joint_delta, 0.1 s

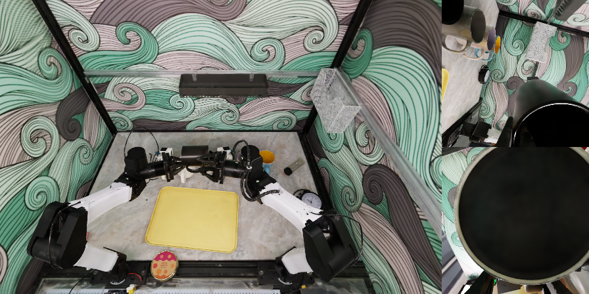R joints 30 81 51 25 -48 103, 288 4 307, 21 98 -6, -28 1 -96, 48. L joints -16 85 45 29 54 -95, 338 64 248, 34 -94 -11, 26 -2 97, 8. Camera -133 -67 898, 65 0 -76, 0 -100 0

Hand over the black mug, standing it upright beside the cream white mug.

R487485489478477487499 L535488500437549535492
